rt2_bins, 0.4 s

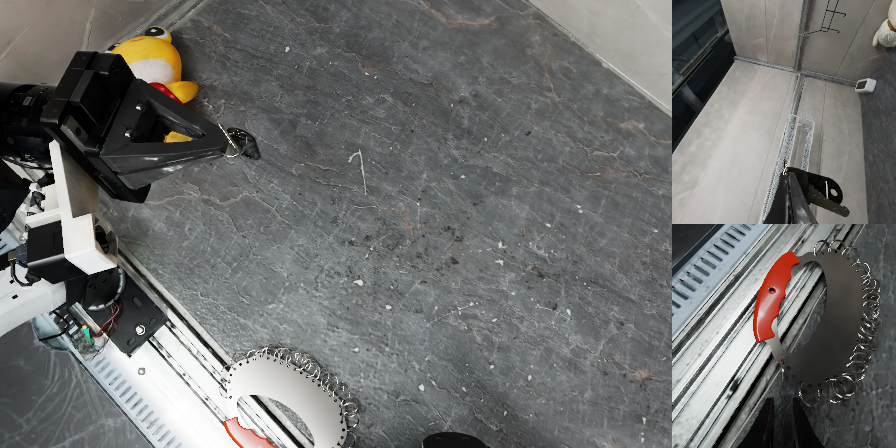R 72 -97 49, -21 58 -79, 85 51 15, 13. L 192 174 392, 55 -82 16, -6 -24 -97, 2. Camera 145 -2 750, 19 18 -97, 70 -71 0

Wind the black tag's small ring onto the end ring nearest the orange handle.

0 126 135 122 129 129 128 218 128 128 128 128 128 128 255
